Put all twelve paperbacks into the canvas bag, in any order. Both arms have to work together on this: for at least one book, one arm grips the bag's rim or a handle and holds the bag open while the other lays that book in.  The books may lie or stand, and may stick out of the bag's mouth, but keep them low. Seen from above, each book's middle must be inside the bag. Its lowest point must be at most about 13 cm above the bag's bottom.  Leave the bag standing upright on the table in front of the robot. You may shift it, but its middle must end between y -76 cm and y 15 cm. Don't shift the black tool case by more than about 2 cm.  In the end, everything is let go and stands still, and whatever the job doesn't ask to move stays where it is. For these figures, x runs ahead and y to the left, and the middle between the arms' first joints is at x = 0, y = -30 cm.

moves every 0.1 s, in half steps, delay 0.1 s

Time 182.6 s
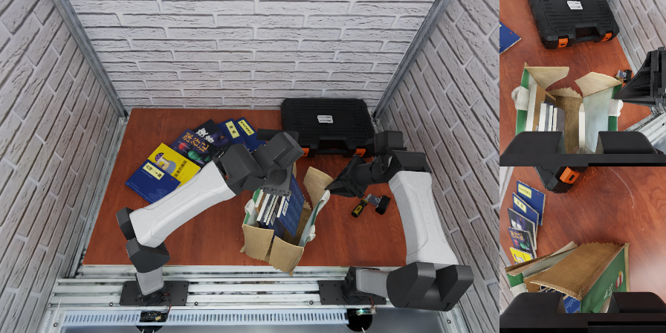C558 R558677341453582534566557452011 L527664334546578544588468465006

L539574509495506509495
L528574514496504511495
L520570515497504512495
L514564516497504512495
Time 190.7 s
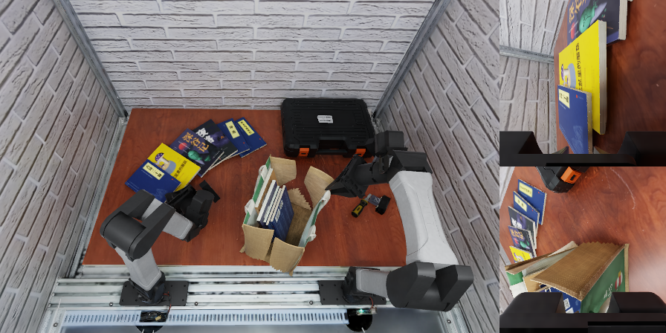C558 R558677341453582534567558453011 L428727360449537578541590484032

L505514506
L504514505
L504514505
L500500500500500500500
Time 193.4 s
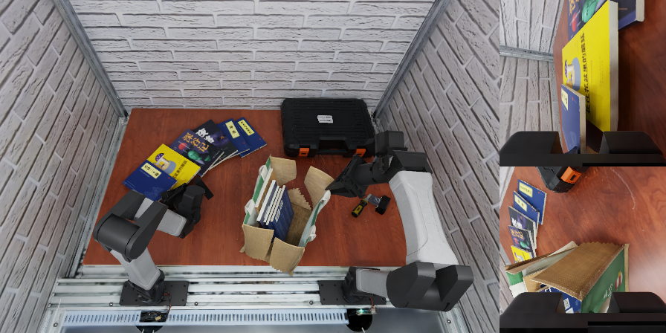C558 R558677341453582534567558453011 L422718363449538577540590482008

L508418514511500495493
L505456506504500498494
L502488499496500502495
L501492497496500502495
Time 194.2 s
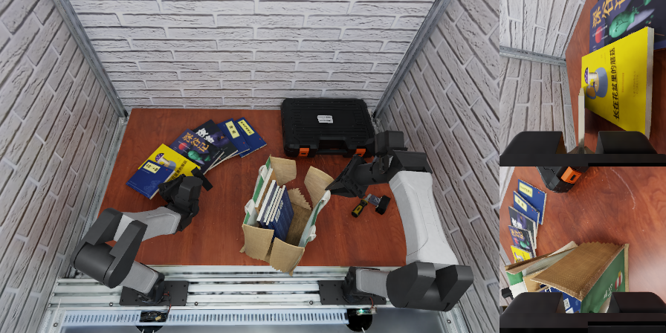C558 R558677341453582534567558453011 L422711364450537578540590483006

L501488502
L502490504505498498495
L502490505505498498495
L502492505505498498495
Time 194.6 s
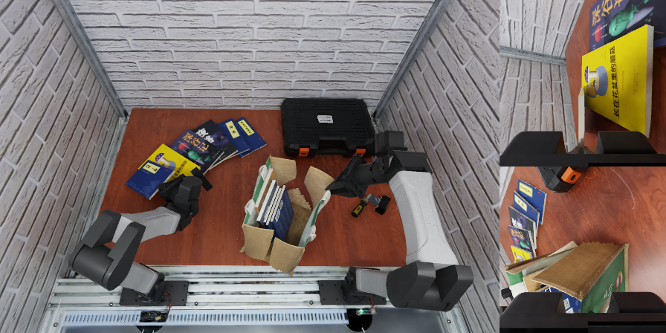C558 R558677341453582534567558453011 L422711364450538578541590483006

L502494504
hold
hold
hold
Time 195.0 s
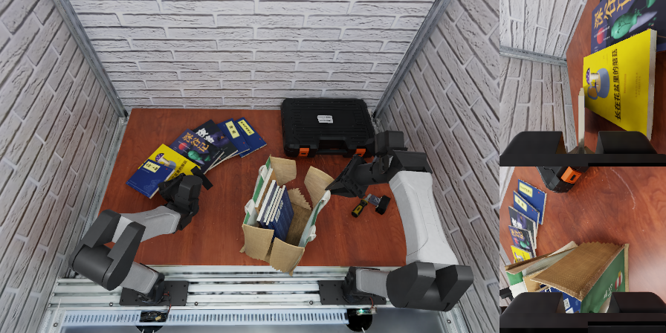C558 R558677341453582534567558453011 L423710364450537578542590484006

L501502482493498499495
L503508463485496496495
L520482452484498488495
L539460445487500480495
L557432442491500471495
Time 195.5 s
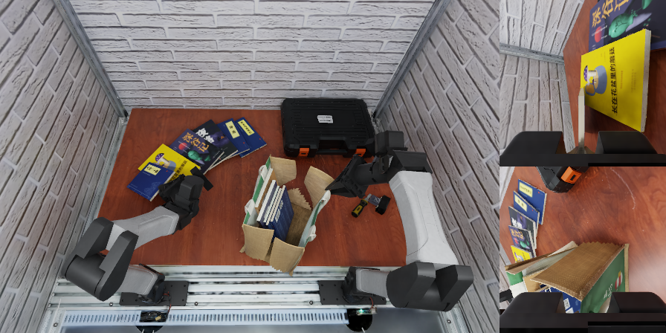C558 R558677341453582534567558453011 L428704360454542578549585483006

L565420438493500464495
L570414432491500460495
L573414428490502458495
L579412427491504456495
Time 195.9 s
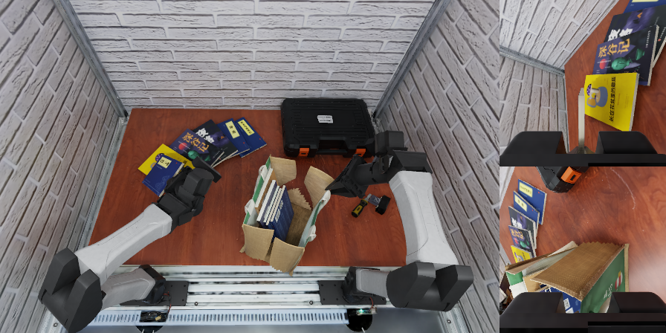C558 R558677341453582534567558453011 L443682354468546583569571487006

L582410428492506453495
L585406431494506452495
L586402433494506452495
L589404439495506454495
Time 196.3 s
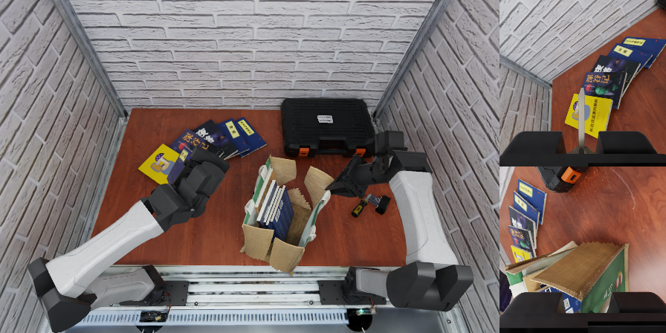C558 R558677341453582534567558453011 L457662347486547587584552486006

L591410444494506457495
L588420448492506462495
L585420451493506464495
L580426453494506468495
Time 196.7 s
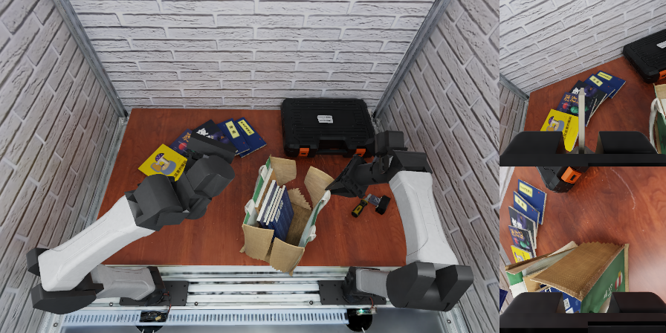C558 R558677341453582534567558453011 L474641339506545589594526480006

L577432457495506469495
L583450454488508468495
L590462456482510464495
L611484449469518455495
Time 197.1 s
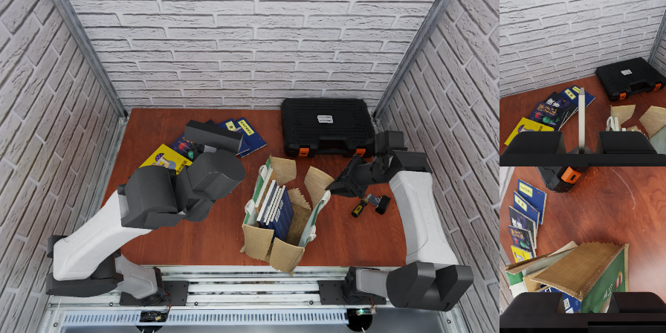C558 R558677341453582534567558454011 L490625332525542588596499474006

L633502439457528447495
L636518437452532447495
L636522437450534448495
L604526454462524464495
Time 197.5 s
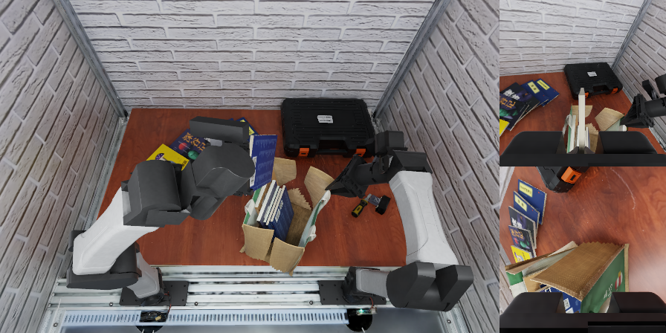C558 R558677341453582534567558454011 L505624324546547575588469465006

L579526471472516477495
L554524485482510488495
L542522492489506494495
L537520494492506497495
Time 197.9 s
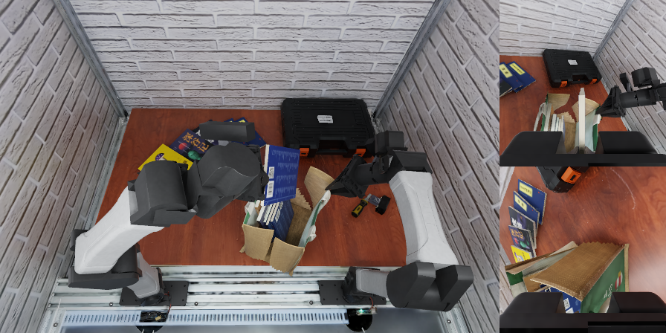C558 R558677341453582534567558454011 L510624322552549570585460465006

L533520496493506499495
L530518498493504499495
L529518496493504499495
L525516498496504500495
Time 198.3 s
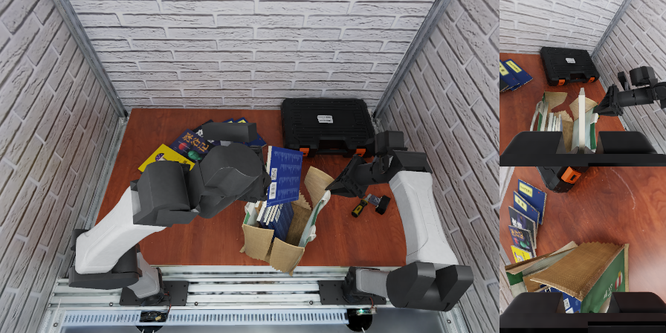C558 R558677341453582534567558454011 L512625321553549569584459465006

L519514498
L509506500
hold
L498496501
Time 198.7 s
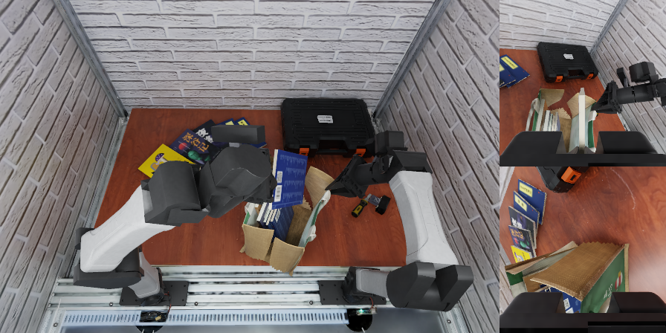C558 R558677341453582534567558454011 L514627321554551567584459464006

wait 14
L498500496
L501502493503498503495
L514528492500502509495
L527556492493506514495
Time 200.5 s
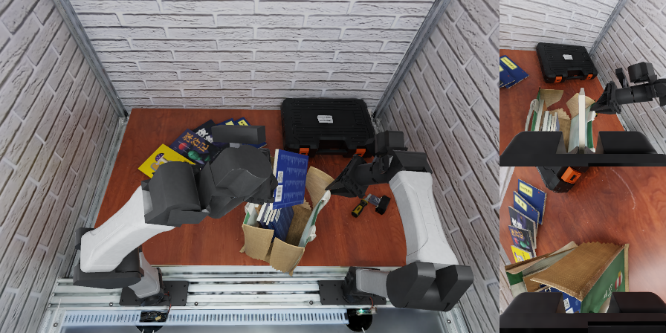C558 R558677341453582534567558454011 L515627320554550567584460463006

L538580501485510520495
L544584506480514518495
L552584508477518517495
L554594513474516516495
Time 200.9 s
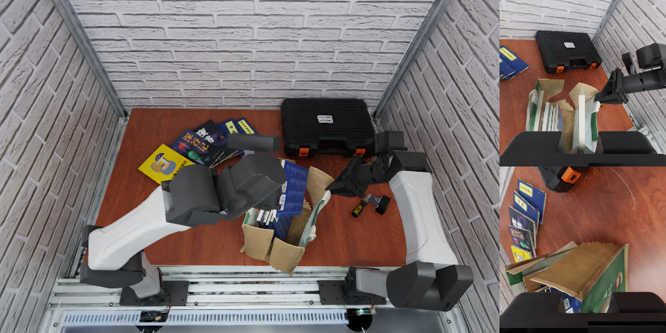C558 R558677341453582534567558454011 L519638321551560561586464463006

L555600511472518517495
L552598509473516514495
L548596509473516514495
L546594510474516511495
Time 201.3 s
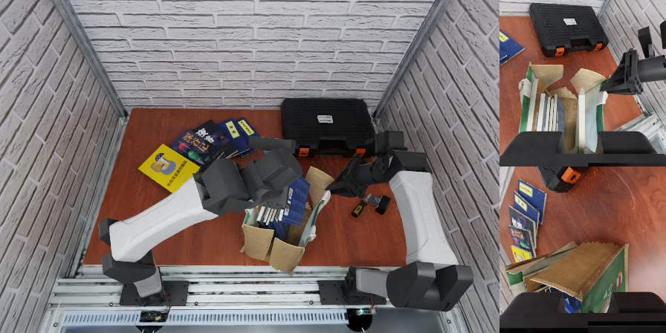C558 R558677341453582534567558454011 L525653323548572551587467463006

L542590510476514511495
L537594514477514512495
L534596518479512512495
L529584516483510510495
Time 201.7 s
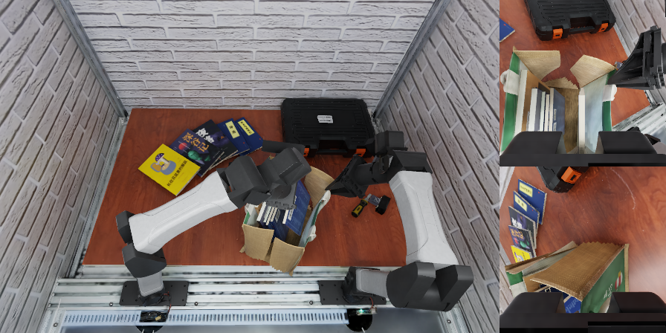C558 R558677341453582534567558454011 L529667327545580540588469463006

L517582519483508512495
L510576517485508511495
L504568518487506510495
L498564516488506512495
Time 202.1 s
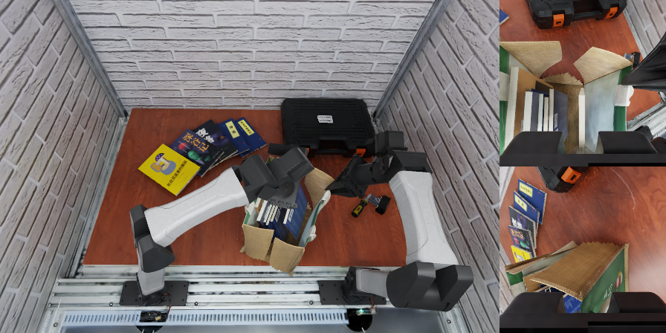C558 R558677341453582534567558454011 L530675330542583536589471464006

L498558514490504511495
L496552511491504510495
L495548509491504510495
L496544506491504509495
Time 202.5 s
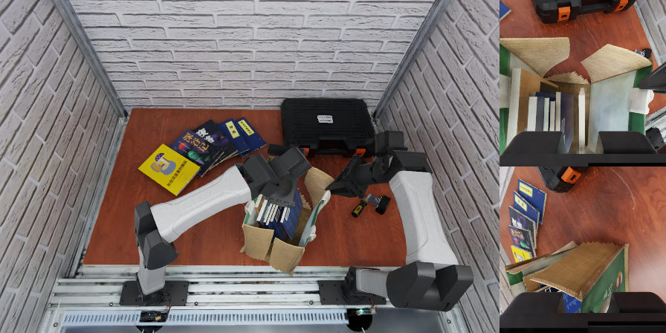C558 R558677341453582534567558454011 L528680332538586535590474465006

L498540505491504509495
L497540503491502509495
L495540504491502509495
L495542502489502509495
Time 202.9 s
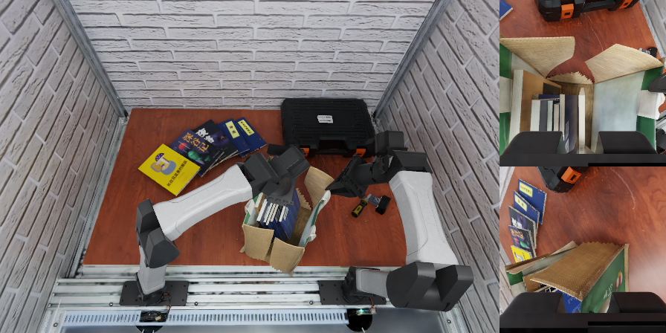C558 R558677341453582534567558454011 L528682333537586534590475465006

L495540502491502509495
L496536500491502509495
L497532497492504508495
L498530496492504506495
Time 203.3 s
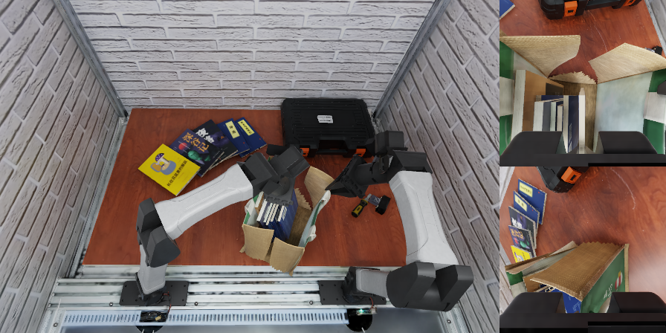C558 R558677341453582534567558454011 L527684334536587534591476466006

L498528496492504506495
L498528496492502506495
L498524496494502505495
L498516496495502504495
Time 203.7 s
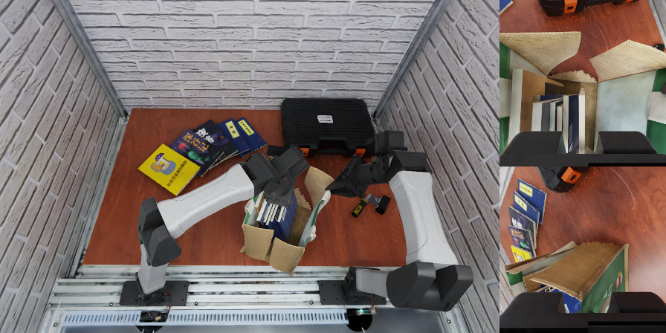C558 R558677341453582534567558454011 L527687334535588531591476466006

L498508496
hold
hold
hold
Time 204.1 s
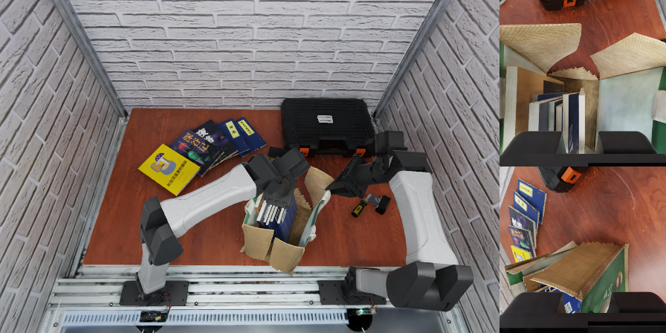C558 R558677341453582534567558454011 L527687334535589530591477465006

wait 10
L497498499500500500514
L497498499500500500513
L491496500499500503513
L485492500
L481486497497500503500
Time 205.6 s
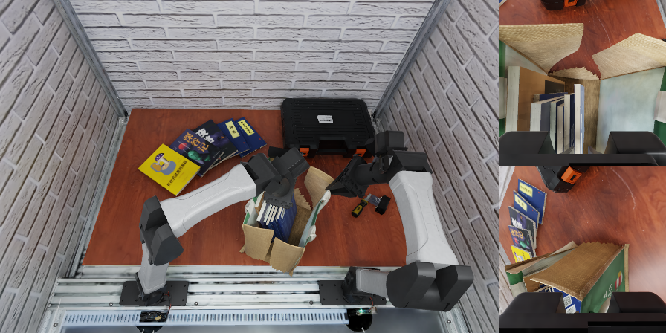C558 R558677341453582534567558454011 L527688334534589530591477466018

L478478495498500505500
L469452490
L464432488
L458408488506502504500
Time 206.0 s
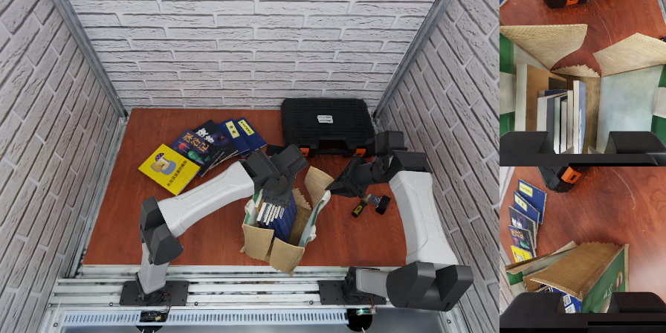C558 R558677341453582534567558454011 L524682333533590528591477466018

L455392487514502502500
L425408514525506517500
L398426541536508532500
L362454573544508548500
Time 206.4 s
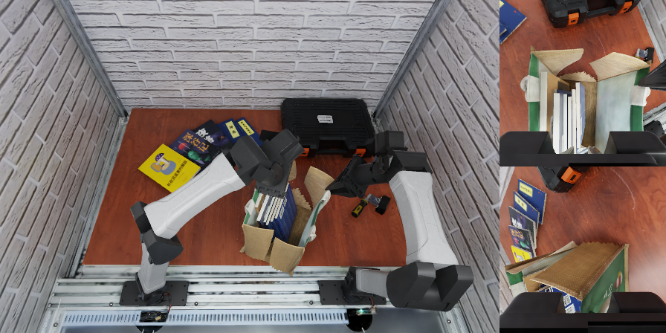C558 R558677341453582534567558454011 L518666335534587537590481461018

L335474597549504561500
L326478606550504568500
L326472606548504568500
L351476599547504560500
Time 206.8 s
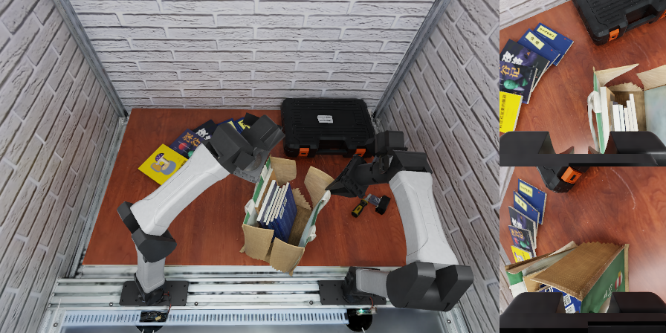C558 R558677341453582534567558454011 L494664350509584554590516460018

L376486595549502551500
L411512581547502541514
L439526573545502532514
L455542571546500530506
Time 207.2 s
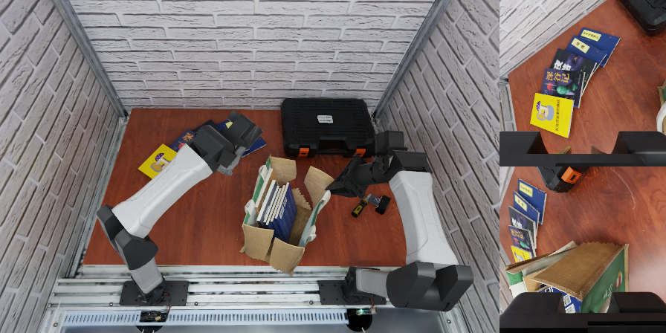C558 R558677341453582534567558454011 L475669360488574566581545463034

L459550571547500527500
L455558571548500529500
L452558569551498530500
L451554568551498530500
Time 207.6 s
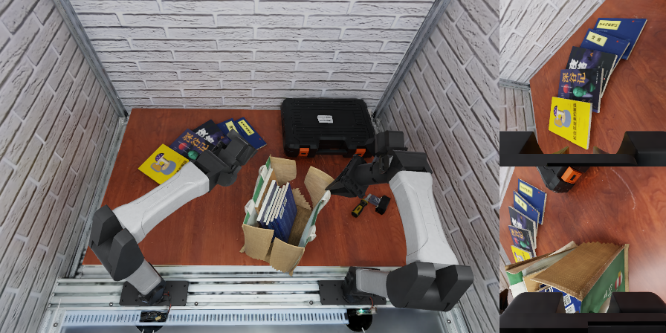C558 R558677341453582534567558454011 L464689367474560576567567469031

L454550564551498530500
L456544559549498526500
L459540555546498524500
L466548550538500520500
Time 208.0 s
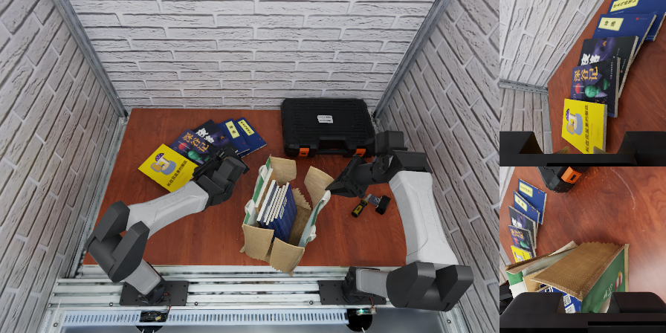C558 R558677341453582534567558454011 L456701372467545583556580479031

L469560544530500519500
L474572536520500515500
L479576531513500510500
L483562521507498506500
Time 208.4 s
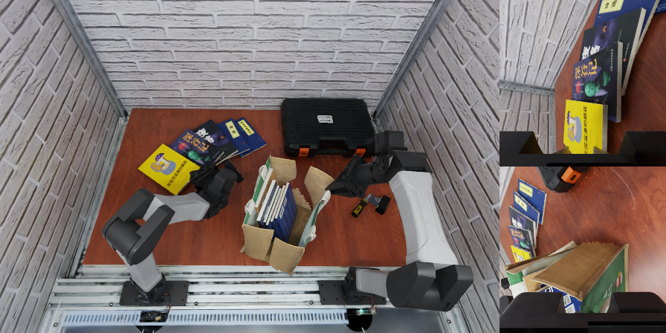C558 R558677341453582534567558454011 L449718377462537585545587482031

L485550511504498505500
L494524505
L499510503
hold
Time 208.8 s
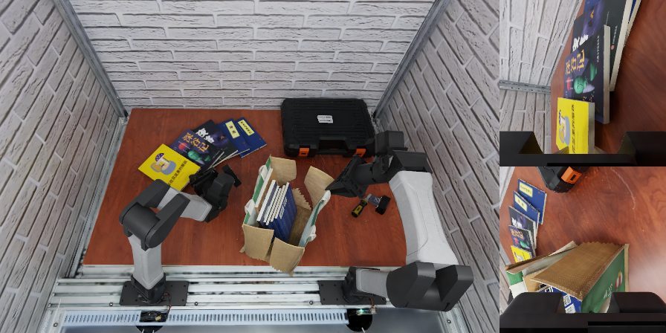C558 R558677341453582534567558454011 L448722378461536585543588482031

hold
hold
L497504499
L497504497
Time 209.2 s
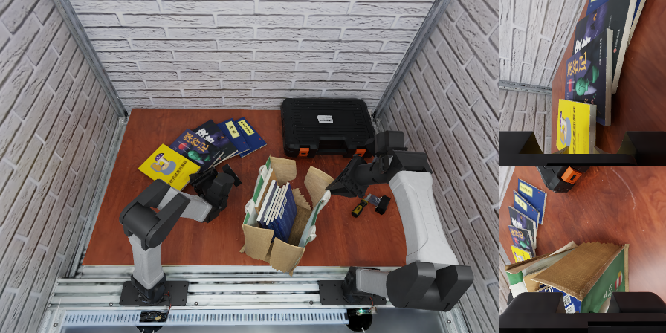C558 R558677341453582534567558454011 L448722378462535585544588484031

L497504497
hold
hold
hold
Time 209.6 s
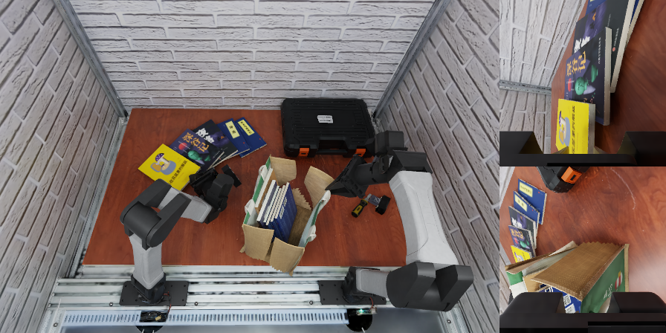C558 R558677341453582534567558454011 L448722378462535585544588484031

hold
L499504503501500497500
L499510507
L496522506
L494532505
L495530504
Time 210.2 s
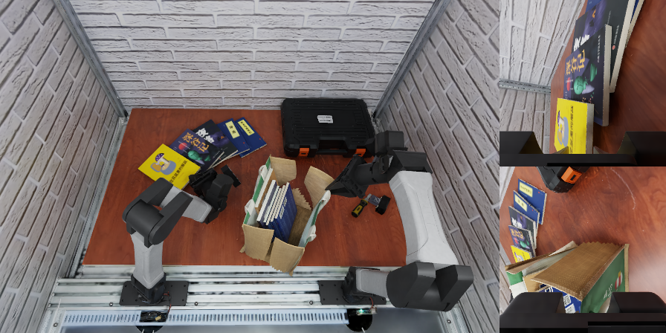C558 R558677341453582534567558454011 L446726378460535585544588484031

L499522503499502498500
L505512506
L510506507
L504502514501506497500
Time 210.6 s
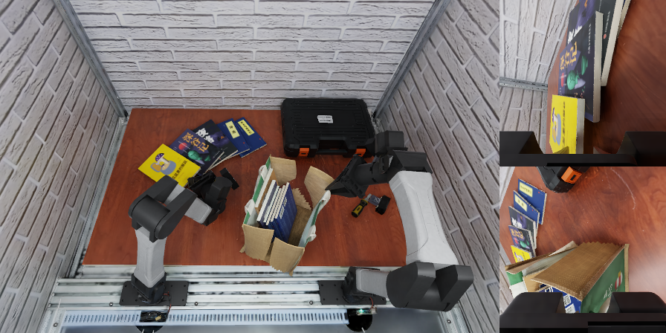C558 R558677341453582534567558454011 L446728378460535585544588484031

L497500519499506498500
L490500522499506498500
L485502524499506498500
L486502524499506498500
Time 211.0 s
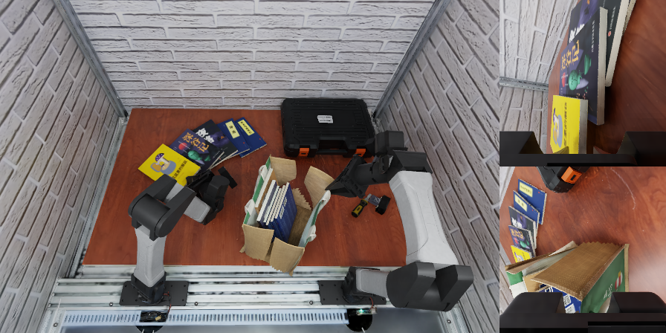C558 R558677341453582534567558454011 L443728380459535584543589484031

L486502524498506496500
L491502519498506496500
L494502516
L502502510499506498469
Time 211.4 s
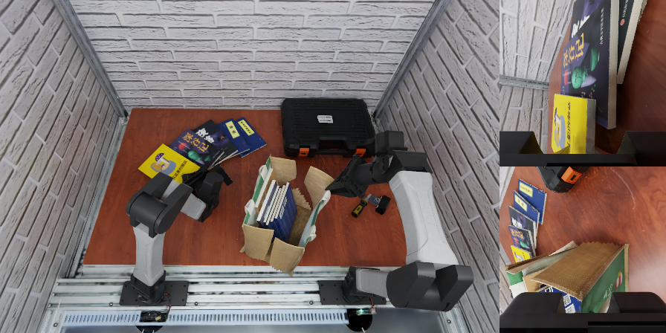C558 R558677341453582534567558454011 L439728382459536584543589483026

L506502508501506497469
L505500506501504497481
L507504506502504495482
L507504506501502493482
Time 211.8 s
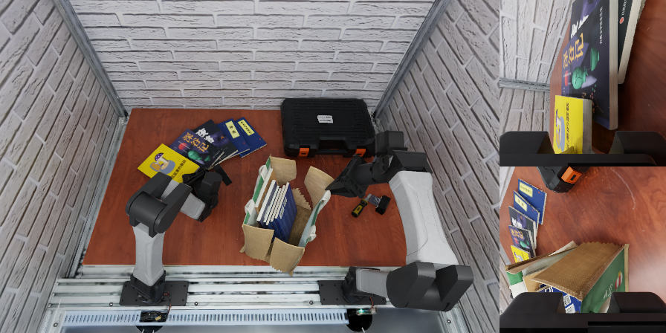C558 R558677341453582534567558454011 L439728382459535584541590482018

L507504506501502493483
L504498500496502495490
L502490495490502498490
L500460491489500500490
L499432492489500500490
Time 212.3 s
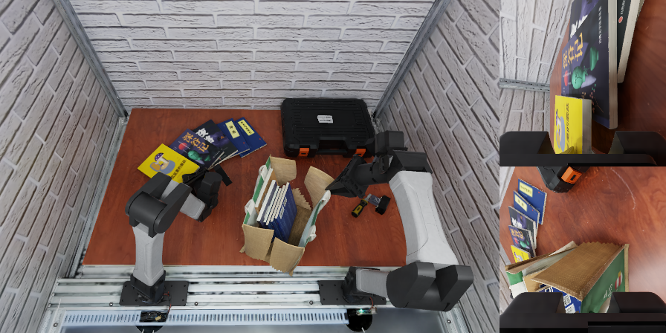C558 R558677341453582534567558454011 L438727382460537584540589480018

L505398502500500496490
L512380512509502491484
L512408512509502491486
L513442510506502493488
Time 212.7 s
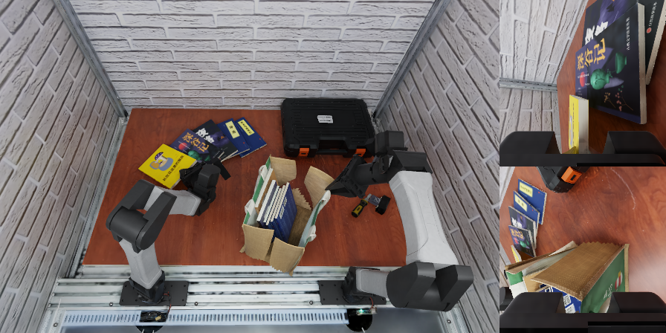C558 R558677341453582534567558454011 L438713382460536584542589482011

L511472506503502497490
L511482504501502497490
L509482505501502497490
L511482504
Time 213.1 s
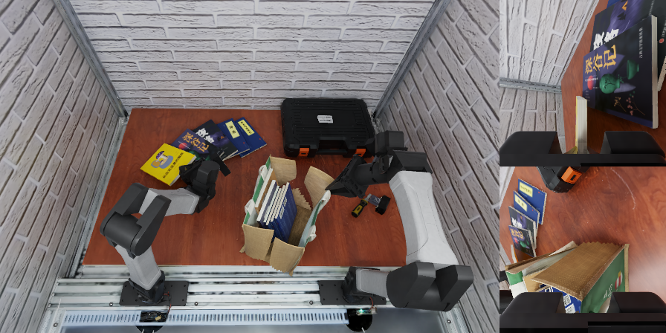C558 R558677341453582534567558454011 L439712383460536584543589482011

L508482503
L508482503
L503484503505500496490
L502488504
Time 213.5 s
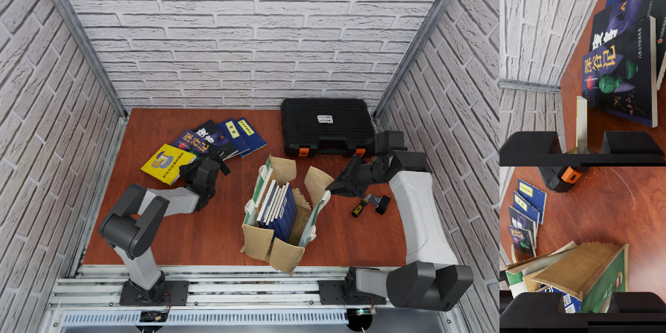C558 R558677341453582534567558454011 L439711383460537584543588481010

L502492504
L502494504
L502496504
L502496504
L502496504
L502496504
L503496503
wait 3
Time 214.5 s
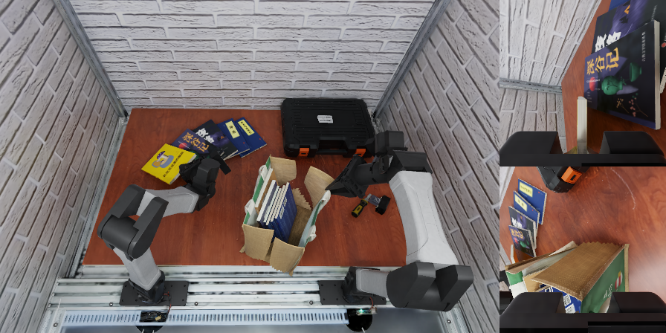C558 R558677341453582534567558454011 L439710383461537584544588482010

L503496483497498497491
L507494466491496495491
L528460444493498485491
L544434428497498479491
L555406416502498475492
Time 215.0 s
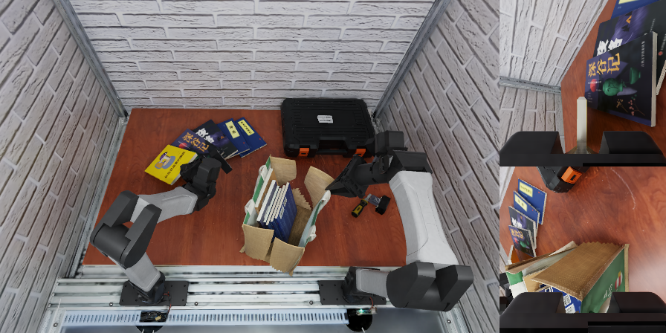C558 R558677341453582534567558454011 L446701377468539586555582483009

L555384416506496475492
L548376415509494476492
L539376415508490479492
L533380413508488483492
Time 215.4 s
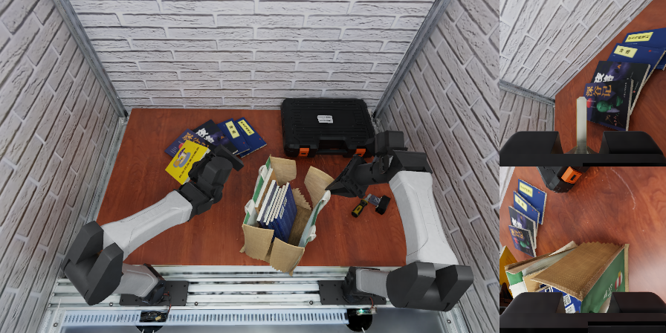C558 R558677341453582534567558454011 L462678366483537591573567487009

L531382416509488485492
L530382419511488484492
L526380421512486484492
L526378425515486485492
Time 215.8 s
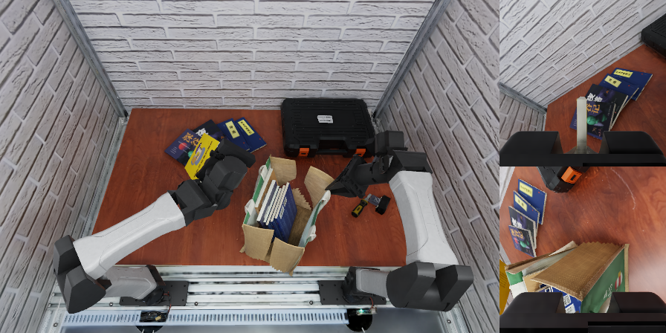C558 R558677341453582534567558454011 L475655354494533594585551488009

L526380431518486486492
L528394439516486491492
L531408447515486493492
L531420451512488497492
